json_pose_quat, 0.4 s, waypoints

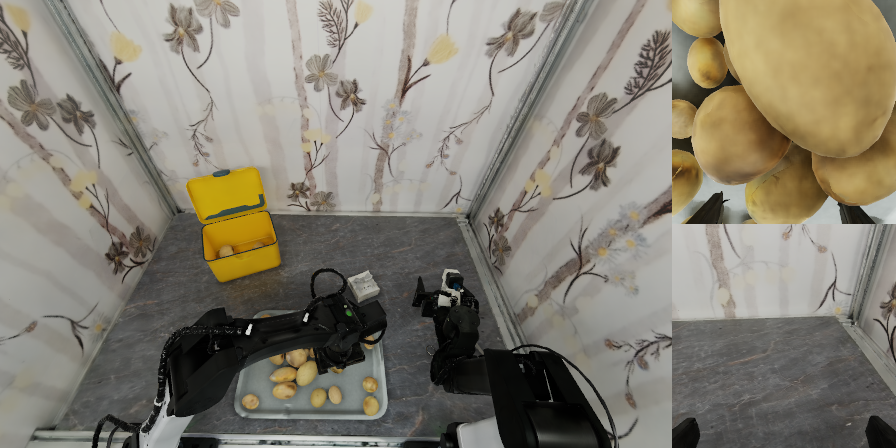R 366 -327 131, 98 -10 -15, -10 -100 1, 95. L 191 -58 37, -2 2 -100, 30 -95 -2, 66. Camera -44 -50 803, 68 0 -73, 1 -100 1
{"right": {"position": [0.366, -0.327, 0.131], "rotation": [0.036, 0.758, -0.033, 0.651], "gripper": 0.095}, "left": {"position": [0.191, -0.058, 0.037], "rotation": [0.010, -0.988, -0.154, 0.010], "gripper": 0.066}}

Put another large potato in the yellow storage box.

{"left": {"position": [0.194, -0.058, 0.023], "rotation": [0.006, -0.988, -0.154, 0.005], "gripper": 0.067}}
